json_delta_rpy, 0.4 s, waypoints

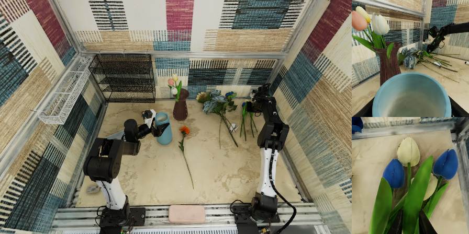R 618 -458 35, 50 -8 -86, -14 -99 1, 22. L 423 126 189, 57 -82 0, -82 -57 1, 77. Camera -115 65 884, 62 -1 -78, -2 -100 0

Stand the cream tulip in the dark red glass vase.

{"right": {"position": {"x": -0.4, "y": 2.1, "z": -4.4}, "rotation": {"roll": 0.8, "pitch": 0.0, "yaw": 0.3}, "grip": 0.22}, "left": {"position": {"x": -0.3, "y": 0.2, "z": 0.0}, "rotation": {"roll": 0.0, "pitch": -0.1, "yaw": 0.0}, "grip": 0.38}}
